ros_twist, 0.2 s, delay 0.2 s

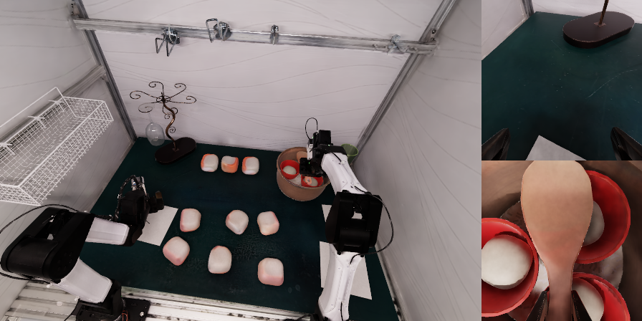R 531 -298 125, 46 1 -89, 3 -100 0, 22. L 374 344 63, 86 28 -43, 31 -95 -1, 94. Camera -91 -58 804, 69 4 -72, 10 -99 4

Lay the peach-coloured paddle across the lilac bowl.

right_twist: {linear: {x: 0.004, y: 0.000, z: -0.004}, angular: {x: 0.00, y: -0.01, z: -0.01}}
right_gripper: {position: 0.015}
left_twist: {linear: {x: 0.000, y: 0.000, z: 0.000}, angular: {x: 0.00, y: 0.00, z: 0.00}}
left_gripper: {position: 0.094}
